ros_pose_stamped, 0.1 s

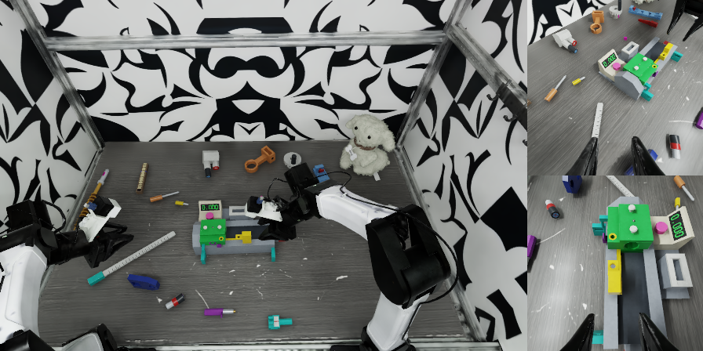R 304 -49 110, 1 69 -72, 100 1 2, 40. L 248 283 194, 55 -61 -57, -75 -66 -1, 28. Camera -130 -47 861, 64 -1 -77, -1 -100 0
right_pose: {position: {x: 0.3042, y: -0.0487, z: 0.1103}, orientation: {x: -0.652, y: -0.661, z: -0.268, w: 0.259}}
right_gripper: {position: 0.0404}
left_pose: {position: {x: 0.2476, y: 0.2828, z: 0.1944}, orientation: {x: 0.809, y: -0.365, z: 0.422, w: 0.187}}
left_gripper: {position: 0.0277}

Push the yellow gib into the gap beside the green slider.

right_pose: {position: {x: 0.3036, y: -0.0383, z: 0.0992}, orientation: {x: -0.647, y: -0.665, z: -0.263, w: 0.264}}
right_gripper: {position: 0.0395}
left_pose: {position: {x: 0.2478, y: 0.2829, z: 0.1944}, orientation: {x: 0.809, y: -0.365, z: 0.422, w: 0.187}}
left_gripper: {position: 0.0284}
